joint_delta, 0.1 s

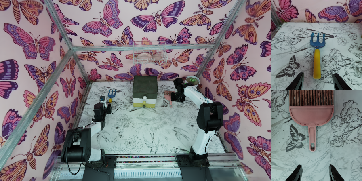R joints 8 111 91 -56 5 16, 421 -263 106, 23 -4 -97, -17 -99 0, 46. L joints 1 83 26 31 1 1, 392 308 114, 90 0 -43, 0 -100 0, 48. Camera -105 61 898, 63 0 -78, -1 -100 -2

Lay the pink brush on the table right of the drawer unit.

R500488500496499500501 L500500500500500500501
